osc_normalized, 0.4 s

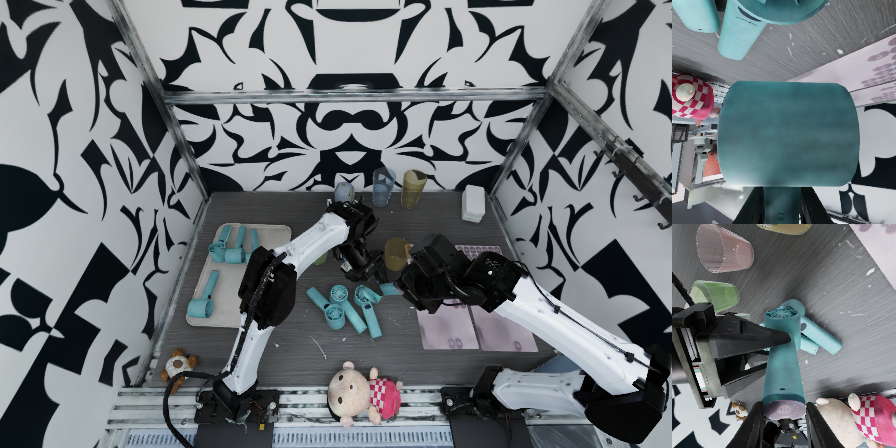R 204 -96 237, 37 35 -86, -55 -66 -51, 28. L 242 -60 163, -51 -58 -63, 73 -68 3, 22. Camera -119 66 887, 62 -1 -78, -1 -100 0

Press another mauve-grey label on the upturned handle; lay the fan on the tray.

[0.005, -0.001, -0.001, 0.000, 0.000, 0.000, 0.54, 0.000, 0.000, 0.000, 0.000, 0.000, 0.000, 0.77]
